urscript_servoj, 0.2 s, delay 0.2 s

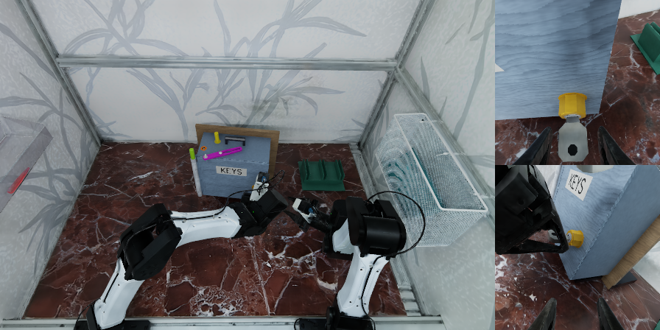R joints -7 113 26 72 -61 -36, 362 -200 101, 58 80 -11, 77 -50 40, 37. L joints -58 125 91 -15 -44 -29, 384 -92 113, 84 -4 -54, -14 -98 -15, 45. Camera -151 -43 902, 65 -2 -76, -1 -100 2
servoj([-0.1224, 1.9657, 0.4505, 1.2614, -1.0577, -0.6342]) # right
rq_move(155) # right
servoj([-1.0118, 2.1810, 1.5917, -0.2578, -0.7684, -0.5067]) # left
rq_move(131) # left

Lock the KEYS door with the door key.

rq_move(153) # right
servoj([-1.0112, 2.1771, 1.5917, -0.2440, -0.7801, -0.4990]) # left
rq_move(130) # left
